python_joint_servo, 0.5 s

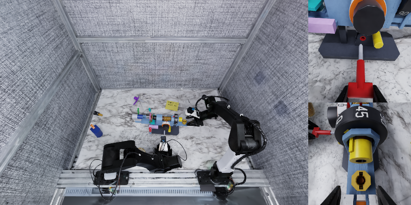R joints 0 100 70 -55 -49 -83, 320 -176 124, 5 74 -67, 100 -8 -1, 50. L joints -82 105 46 -5 -60 -66, 191 -9 57, 89 -10 -44, -8 -99 8, 33. Camera -132 55 878, 63 0 -78, 0 -100 0
right.servo_j([0.004, 1.743, 1.213, -0.958, -0.847, -1.442])
right.gripper.move(0.050)
left.servo_j([-1.428, 1.837, 0.810, -0.093, -1.050, -1.147])
left.gripper.move(0.033)

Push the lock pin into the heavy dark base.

right.servo_j([0.004, 1.743, 1.214, -0.958, -0.847, -1.442])
right.gripper.move(0.049)
left.servo_j([-1.390, 1.921, 0.847, -0.023, -1.065, -1.068])
left.gripper.move(0.019)
